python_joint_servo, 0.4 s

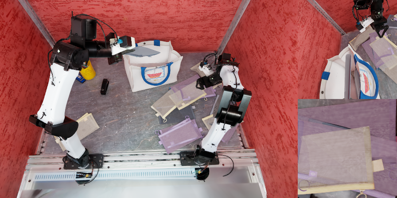R joints -17 111 89 -57 -18 -37, 406 -379 114, 26 22 -94, 39 -91 -10, 91. L joints -28 105 139 -64 34 56, 351 18 467, 38 -82 -42, -83 -10 -55, 2. Camera -115 -40 934, 47 -1 -88, -3 -100 -1
right.servo_j([-0.300, 1.931, 1.555, -0.998, -0.316, -0.654])
right.gripper.move(0.091)
left.servo_j([-0.483, 1.831, 2.428, -1.123, 0.590, 0.977])
left.gripper.move(0.002)

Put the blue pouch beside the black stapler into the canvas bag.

right.servo_j([-0.309, 1.916, 1.597, -1.014, -0.374, -0.706])
left.servo_j([-0.542, 2.108, 2.619, -1.057, 0.459, 1.190])
left.gripper.move(0.000)
